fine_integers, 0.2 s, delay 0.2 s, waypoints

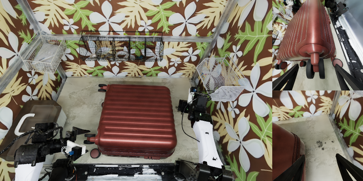R 342 -368 201, 74 -11 -66, -14 -99 0, 73. L 106 179 227, 33 -76 -56, -81 8 -59, 87. Camera -110 -55 899, 62 0 -79, 0 -100 1
34227,-36771,20064,28001,-2003,12688,7313,10588,17902,22690,14847,-21705,13760,8745

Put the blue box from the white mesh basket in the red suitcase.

34190,-36824,20042,27955,-2008,12693,7252,7249,16088,26721,11920,-22526,15912,8766
